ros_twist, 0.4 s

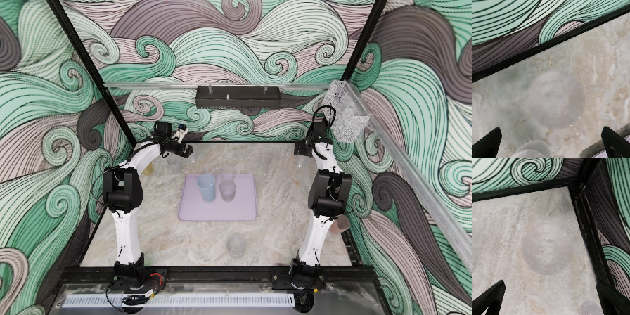R 532 -430 150, 56 -18 -81, -22 -97 6, 96. L 576 209 135, 61 -26 -75, -43 -90 -4, 96. Camera -130 -64 879, 65 0 -76, 0 -100 0

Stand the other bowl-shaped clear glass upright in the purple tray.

right_twist: {linear: {x: 0.016, y: -0.019, z: 0.004}, angular: {x: 0.00, y: 0.00, z: -0.02}}
right_gripper: {position: 0.097}
left_twist: {linear: {x: 0.020, y: -0.001, z: 0.001}, angular: {x: -0.02, y: -0.02, z: -0.04}}
left_gripper: {position: 0.097}
